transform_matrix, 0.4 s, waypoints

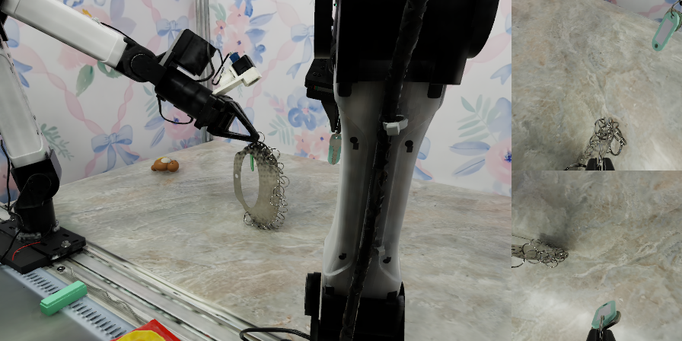R 257 -155 233, 37 30 -88, 33 -93 -17, 2. L 275 24 186, 28 -83 -48, -90 -40 16, 2. Camera -304 -423 361, 76 57 -31, 60 -80 -1
right matrix: 0.867 0.331 0.373 0.257 0.227 -0.928 0.296 -0.155 0.444 -0.172 -0.879 0.233; gripper: 0.002
left matrix: 0.331 -0.900 0.284 0.275 -0.389 -0.404 -0.828 0.024 0.860 0.164 -0.484 0.186; gripper: 0.002

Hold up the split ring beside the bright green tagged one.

right matrix: 0.867 0.334 0.371 0.257 0.230 -0.926 0.298 -0.155 0.443 -0.173 -0.880 0.233; gripper: 0.000
left matrix: 0.138 -0.927 0.348 0.252 -0.240 -0.372 -0.897 -0.009 0.961 0.041 -0.274 0.226; gripper: 0.000
